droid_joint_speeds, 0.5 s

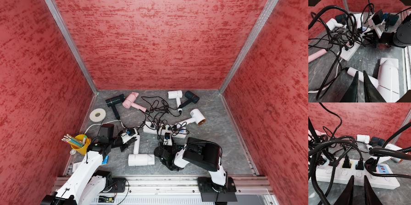R joints 67 118 36 45 73 28, 282 -57 56, 97 -15 -17, -13 -98 15, 22. L joints -8 53 27 -23 43 45, 219 158 140, 38 -74 -56, -91 -39 -10, 13. Camera -90 44 877, 62 0 -78, 0 -100 0

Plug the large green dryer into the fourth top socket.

[0.07, -0.06, 0.02, -0.26, 0.05, 0.18, 0.78, 0.00, 0.00, 0.00, 0.00, 0.00, 0.00, 0.87]
